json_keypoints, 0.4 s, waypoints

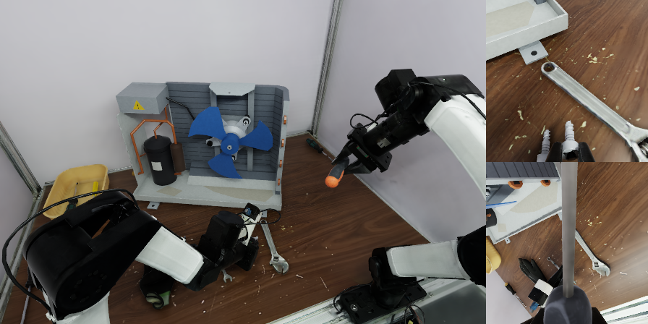R 202 -273 277, 44 35 -83, -67 -49 -56, 24. L 232 -60 49, 47 -68 -56, -83 -56 -2, 12. Camera -191 114 657, 76 -27 -59, -34 -94 0
{"right": {"points": [149.4, -314.6, 376.3, 216.8, -262.0, 289.3, 187.1, -283.8, 264.4]}, "left": {"points": [175.6, 21.8, 116.5, 219.2, -68.8, 49.0, 245.8, -50.5, 49.5]}}

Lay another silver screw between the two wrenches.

{"right": {"points": [149.3, -314.6, 376.4, 208.6, -268.0, 282.6, 195.3, -277.8, 271.4]}, "left": {"points": [172.9, 26.1, 98.8, 218.2, -63.8, 32.1, 240.9, -48.3, 32.3]}}
